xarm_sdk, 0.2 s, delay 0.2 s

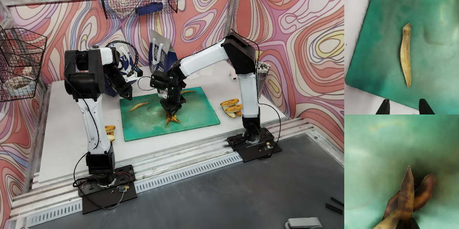R 233 -25 37, 14 4 -99, 27 -96 0, 9. L 355 150 97, 9 -30 -95, -96 -29 0, 33. Camera -475 210 709, 70 -23 -67, -32 -95 -1
right.set_servo_cartesian([232.8, -24.6, 37.2, 180.0, -8.3, 15.5])
right.set_gripper_position(80)
left.set_servo_cartesian([354.8, 150.2, 97.0, 179.9, -18.5, -72.9])
left.set_gripper_position(302)

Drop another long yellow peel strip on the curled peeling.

right.set_servo_cartesian([234.0, -27.1, 49.8, 180.4, -9.9, 14.9])
right.set_gripper_position(48)
left.set_gripper_position(306)
